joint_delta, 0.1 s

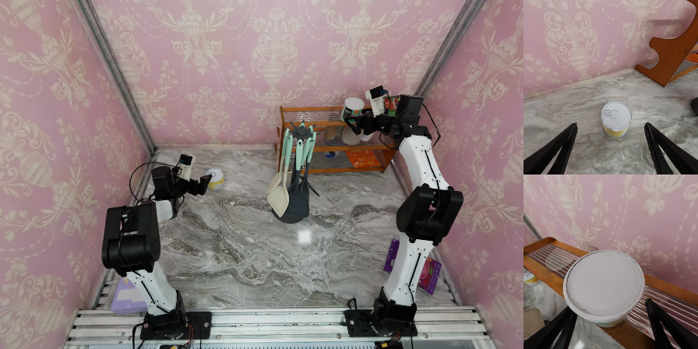R joints -9 122 122 -25 -39 -16, 601 -295 307, 79 51 -33, 53 -85 -2, 87. L joints 9 104 51 30 34 12, 486 286 128, 85 -43 -31, -45 -89 1, 90. Camera -121 60 857, 63 -1 -77, -1 -100 1

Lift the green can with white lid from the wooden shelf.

R511514522508509506501 L510417477382618573501
